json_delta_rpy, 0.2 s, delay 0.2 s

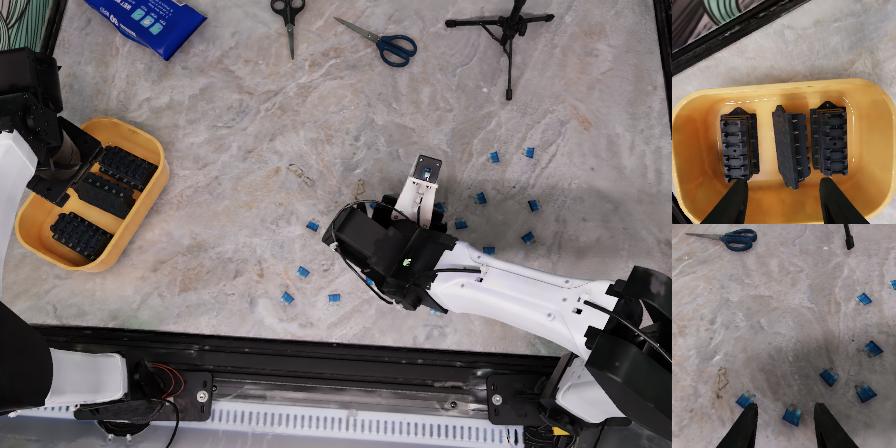R 275 -91 79, 74 -17 -65, -28 -96 -7, 38. L 305 404 128, 17 29 -94, 87 -50 0, 49. Camera -2 -5 845, 31 3 -95, 1 -100 -3

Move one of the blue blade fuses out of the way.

{"right": {"position": {"x": -8.2, "y": 18.9, "z": -9.8}, "rotation": {"roll": 1.4, "pitch": 4.6, "yaw": -2.1}, "grip": 0.41}, "left": {"grip": 0.54}}
